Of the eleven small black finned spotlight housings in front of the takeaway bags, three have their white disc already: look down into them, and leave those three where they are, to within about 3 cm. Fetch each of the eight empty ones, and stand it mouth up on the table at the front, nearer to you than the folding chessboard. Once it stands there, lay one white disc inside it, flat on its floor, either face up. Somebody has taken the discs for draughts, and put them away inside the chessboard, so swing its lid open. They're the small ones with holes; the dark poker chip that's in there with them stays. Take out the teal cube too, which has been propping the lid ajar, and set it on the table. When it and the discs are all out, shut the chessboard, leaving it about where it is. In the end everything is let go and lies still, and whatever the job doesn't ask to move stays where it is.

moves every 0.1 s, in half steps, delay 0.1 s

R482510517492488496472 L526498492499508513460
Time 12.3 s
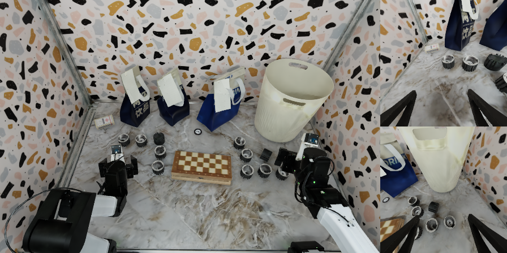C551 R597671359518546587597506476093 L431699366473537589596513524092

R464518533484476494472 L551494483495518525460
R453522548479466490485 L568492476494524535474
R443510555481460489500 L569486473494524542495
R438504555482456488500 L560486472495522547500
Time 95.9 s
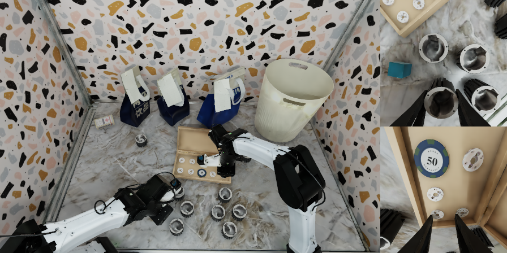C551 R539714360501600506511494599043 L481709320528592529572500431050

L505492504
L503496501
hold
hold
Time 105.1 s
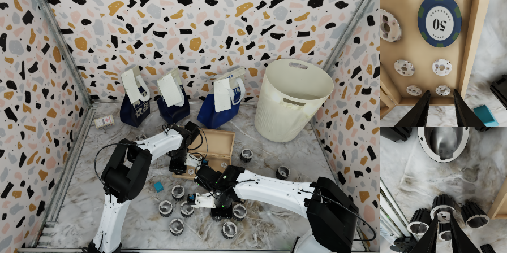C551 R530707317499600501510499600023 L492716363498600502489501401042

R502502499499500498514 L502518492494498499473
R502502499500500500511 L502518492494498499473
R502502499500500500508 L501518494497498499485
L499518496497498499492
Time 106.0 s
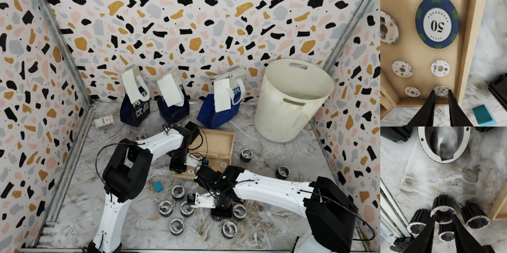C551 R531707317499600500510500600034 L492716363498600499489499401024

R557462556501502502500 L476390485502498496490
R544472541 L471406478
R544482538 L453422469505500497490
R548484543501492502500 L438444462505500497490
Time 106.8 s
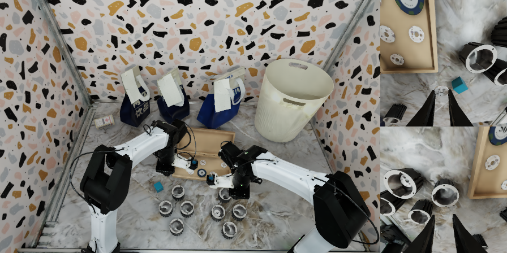C551 R548704333499600500514501599034 L480704352497600496492495400024

R522490579501492502500 L527470439515506490490
R509496583500492500500 L550476438513506491490
R493500579497492499508 L563478439511502491490
R481498573497494499508 L562480442509498492490
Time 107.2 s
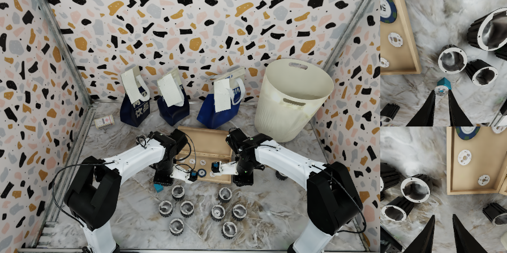C551 R551704347498600502513499599036 L483703341499600498487498401024

R473498568497496499505 L559478444509494492490
R469498566 L557478445509492492490
R472506562 L556478443509492492490
R474512555 L551478447509492492490
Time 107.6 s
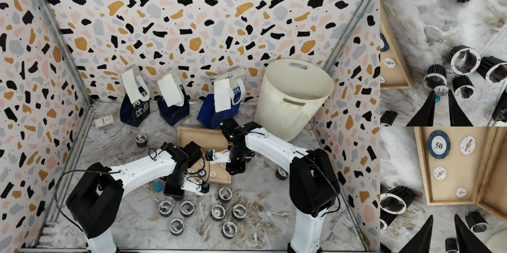C551 R545704359497600503511498599041 L492704331500600499486499401024

R486512536494498499500 L537478461509492492490
R494520521494498499500 L529486471507492493490
R499524513 L522492478507492493490
R499528513 L523496480507494493490
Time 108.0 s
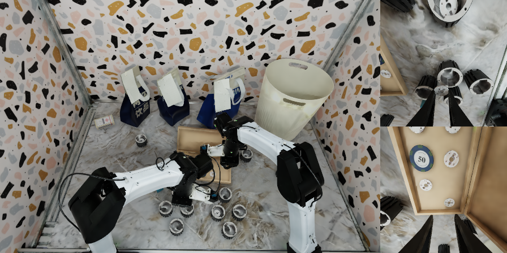C551 R541707366497600502510498599041 L499704324501600500487500401024

R497526517 L519498482507496493490
R497520517 L516496487507496493490
R497514517 L510492493506498494490
R498512516499500503500 L506488498506498494490
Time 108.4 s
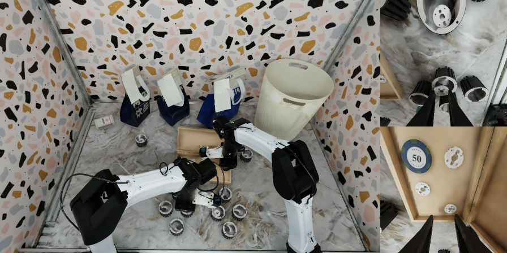C551 R541712366499600500510501599041 L501706321502600501488501401024

R501516512 L504486499506498494490
R501520509497500499500 L503486501506500494490
R503518508 L502486499504500495490
R503512508 L502486499505500497490
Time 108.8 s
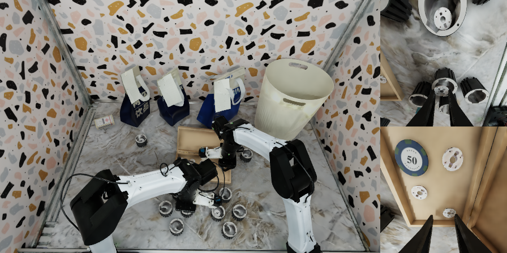C551 R540714367498600499510501599041 L502706322502600501489502401024

R503506508 L502486499505500497490
R504504507 L502486499
R503504505 L500490500
R503504505 L499496503
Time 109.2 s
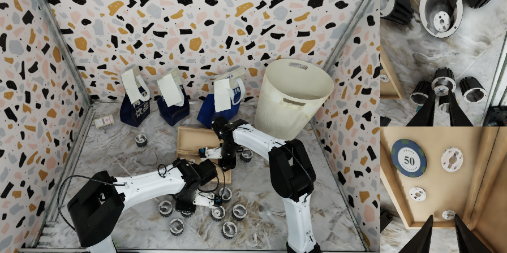C551 R540715367498600499510501599041 L502704321504600503489503401024

R504504507
R503504505
R503500505
R502498503
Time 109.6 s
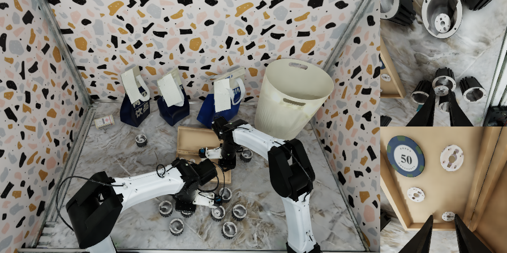C551 R540716367498600499510502599041 L502704321504600503489504401024

hold
hold
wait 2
R500498507502500499500 L495512496496500505490
R501496516506500498500 L491520494493500507490
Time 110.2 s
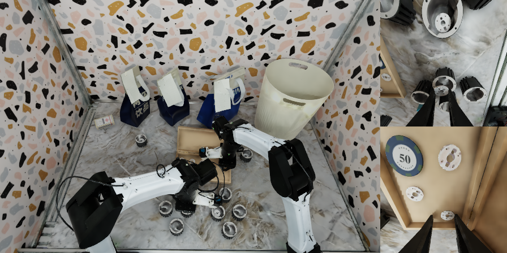C551 R540715368498600499510501599041 L502704321504600503489504401024

R502496513506500498500 L491526494494500509490
R503498508 L491530494492500510490
R503506505502502496500 L493522497496500508490
R505514504 L496514498496500505490
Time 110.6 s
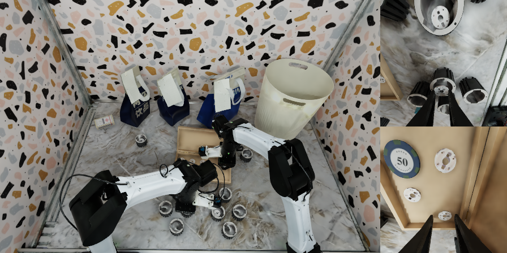C551 R540715369498600500510500600041 L501706321501600501489502401024

R507522503498502494500 L497508499
R507526500498502494500 L497508499
R507520500498502494500 L497508499
R508518497 L497508499
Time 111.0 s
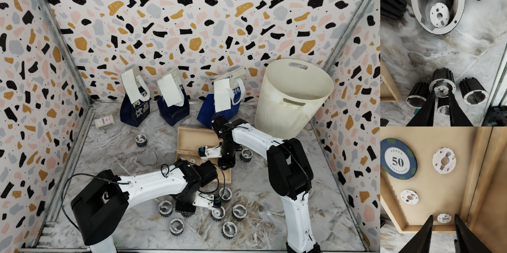C551 R540716370498600500510500600041 L501707321501600501489501401024

R508518497 L497506499
R508518497 L497504499
R508518497
R508518497
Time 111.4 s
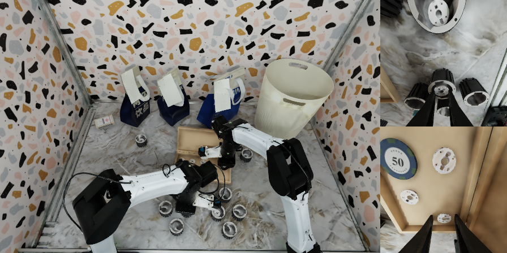C551 R540716370498600500510500600041 L501708320500600500489500401024

R508518497497500495473 L498500501500500500514
R505518497498500497473 L498500501500500500511
R507518496497500495485 L498500501500500500508
R507518493497500495492
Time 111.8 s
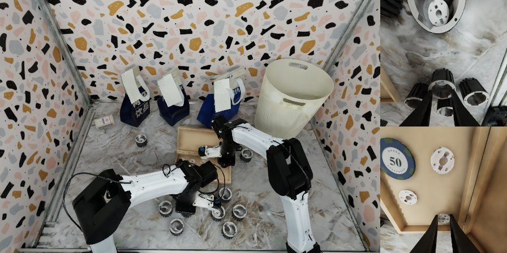C551 R540716370498600500510500599023 L501708320500600500489500401035

R506518494496500498492
R506518494496500498492
R506476494 L488476515
R505434497499500498490 L475452531
R508408483 L464454550
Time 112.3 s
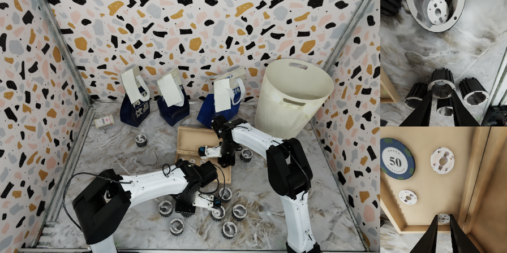C551 R540716370499600500510500599023 L500707321499600500489499401035

R509388470 L457462565502500496500
R511402466 L466476547
R513416448505498504490 L466480547502506496500
R516432434508498504490 L468482553504508495500
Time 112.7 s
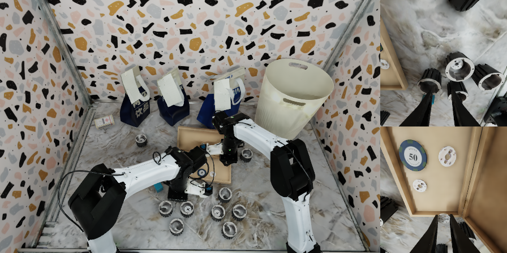C551 R542708368501600498510502599023 L493704330498600499493499400035

R524450417508498504490 L462482566504508495500
R519458420511498505490 L455486573504506495500
R511464426513498508490 L462490576505508497500
R507466428513500508490 L468496574503508498500
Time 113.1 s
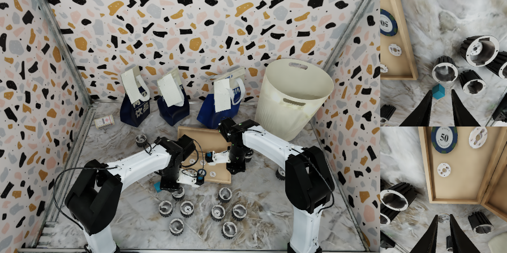C551 R547705355502600496509503599023 L486703339500600500493500400035

R498468429513500508490 L484496580503508498500
R487468427514500510490 L494494585502508496500
R466472431513500508490 L511494584501508497508
R451472437513502508490 L520496580501508497508
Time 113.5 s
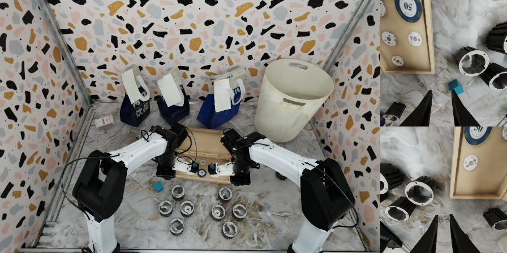C551 R548704342501600498508502600023 L483704352500600501493501400036

R443488451511502509490 L536498572501508497505
R447504461510504508490 L543498565499506498500
R467502476508506509490 L547502560
R480492492508506509490 L544508552
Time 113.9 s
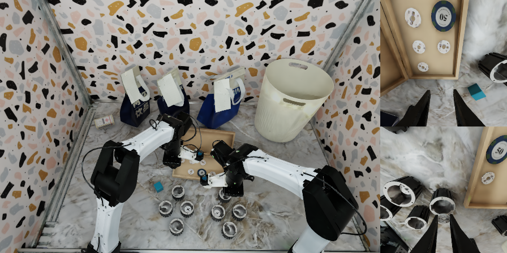C551 R541706334500600500506500600023 L488705365501600502491503400042

R490484499507506507490 L531508532
R493482500506504506490 L521518517
R493482497506502506490 L518520509
R495482496506502506490 L518524509499504498500
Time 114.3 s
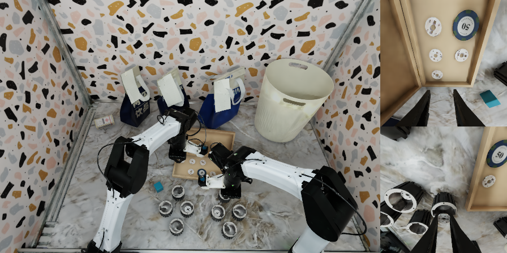C551 R539707334499600502509499600023 L492708372500600502491502400042

R495482496506500506490 L519522511
R496484498 L521516513
R497490499 L519514511
L519512511502504496500
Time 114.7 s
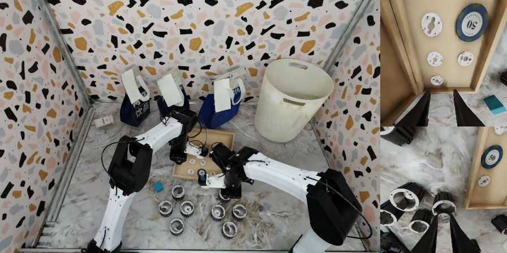C551 R539704334497600504509496599023 L492712373499600500491500400042

L517514508
L516518506501502497500
L515516504501502497500
L514512503
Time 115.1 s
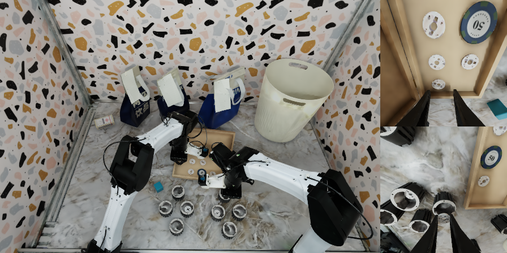C551 R539704334497600504509496599023 L493714373499600500491500400042

L514506503
L513504501
L513504501
L513504501
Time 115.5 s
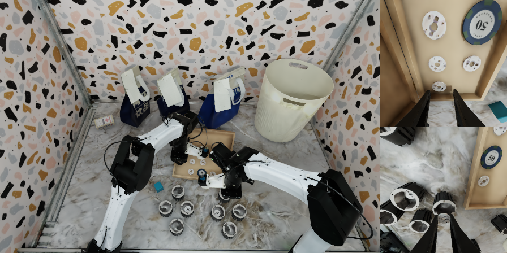C551 R539704334497600504509496599023 L493715374499600500491500400042

L510502501
L507498503
L505496504
L504496502
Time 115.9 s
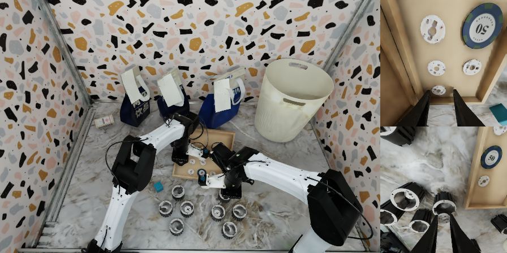C551 R539704334497600504509496599023 L494715374500600500490500401042

hold
hold
hold
hold
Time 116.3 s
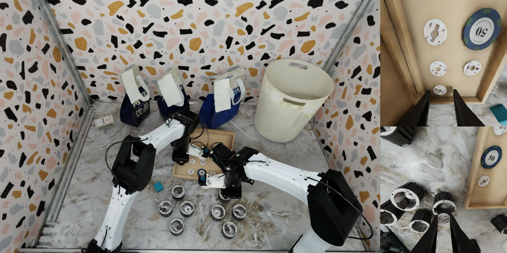C551 R539704334497600504509496599023 L495715374501600500490500401042

R492506503498500501490 L496502505501500502500
R486512504498500504490 L493504512502500503500
R486518504 L495504511
R488524503496500501490 L494502509
R492524498493500500490 L492508506
R495522496492500498490 L491514504501500504500
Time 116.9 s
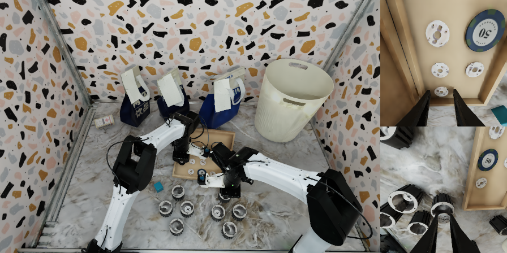C551 R538705335496600505509495599023 L495716374501600500490500401042

R495514496494500499490 L489522502499500506500
R495512496 L488526501497500507500
R495512496494500499490 L487522499497500507500
R497512495494500499490 L487520499497500507500
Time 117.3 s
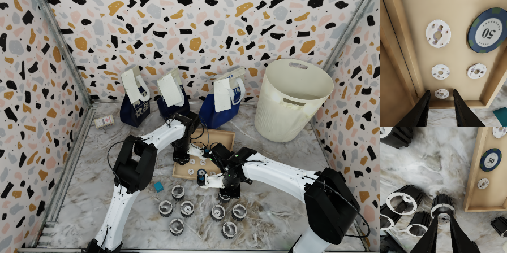C551 R538706334496600505509496599023 L495717375501600500490500401042

R496510498 L487520499497502507500
R496504498 L487520499497500507500
R496500501 L487520499497500507500
L487520499497500507500
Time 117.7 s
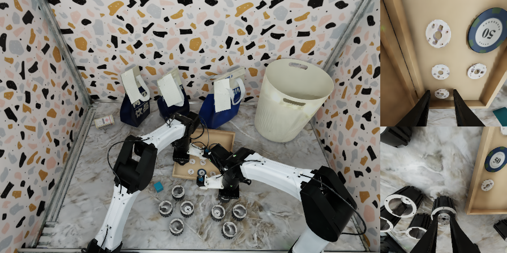C551 R537707334497600503509498600023 L495717375501600500490500401042

R497498502499500503514 L487520499499502506473
R497498502501500502511 L489520498499502506473
R499498503501500502508 L489520498499500506485
L491520497499500506492
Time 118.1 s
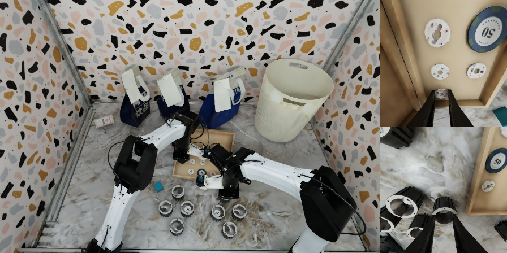C551 R537708334496600502509498600034 L495717375500600500489500401024

L491520497498500504492
L491520497498500504492
R513484506 L491490497
R526472509 L492460498
R535458510502500499500 L494430502
R533458509 L493430500
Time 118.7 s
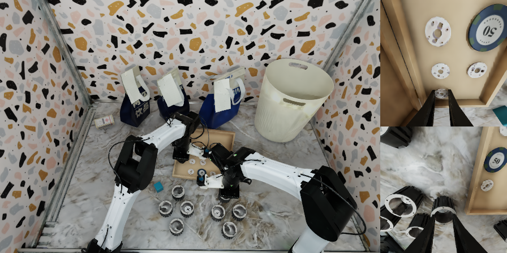C551 R539706335496600502510498600034 L495715375499600499489499401024

R547466509 L479416487502500499490
R563480511503500498500 L463414469
R562490509 L465414468
R569498509 L451416463505498497490
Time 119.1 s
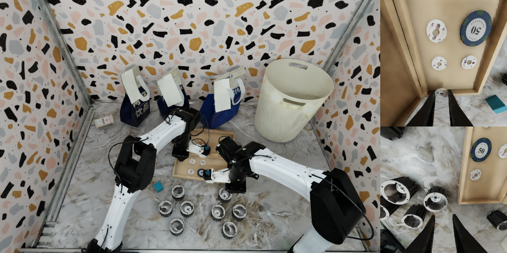C551 R544703338495600504511496599034 L493711374497600497489497401024

R571502513501494494500 L440430453508498494490
R553504532501496494500 L430448441508500494490
R525502548503494493500 L434452448512500492490
R479500552504492495508 L441454455515500490490
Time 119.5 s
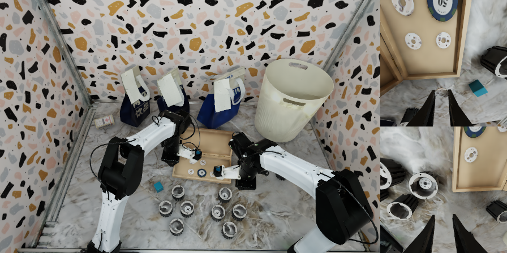C551 R552703342496600504513496599034 L483706364496600494490493401024

R456504553504494495508 L446458454517502489490
R444504542501496494505 L457460447515502490490
R438504537501496494500 L467462440515502490490
R438502534500500493500 L489464433515502490490
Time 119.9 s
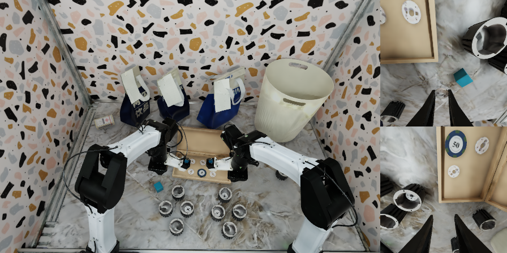C551 R542704352495600506508494599042 L473705352497600496490495401024

R445504532500502493500 L505468425514502488490
R449512532499504491500 L525468426514500488490
R452518529499504491500 L543470423512500489490
R462538523499504491500 L549472426509498489490
